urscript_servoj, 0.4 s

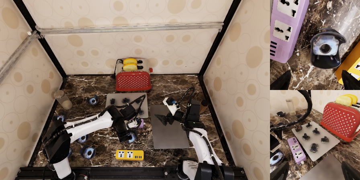R joints -9 61 31 -6 -56 -30, 294 -213 186, 59 74 -31, 78 -62 0, 93. L joints -57 107 81 -58 0 15, 211 7 79, 5 -7 -100, -94 -34 -2, 92. Camera -110 -72 903, 61 0 -79, -4 -100 -3
servoj([-0.1549, 1.0648, 0.5487, -0.0967, -0.9828, -0.5270]) # right
rq_move(0) # right
servoj([-0.9983, 1.8674, 1.4118, -1.0196, 0.0021, 0.2649]) # left
rq_move(2) # left

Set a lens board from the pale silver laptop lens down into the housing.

servoj([-0.8264, 1.7269, 1.2478, -0.7506, 0.0165, 0.1971]) # left
rq_move(1) # left
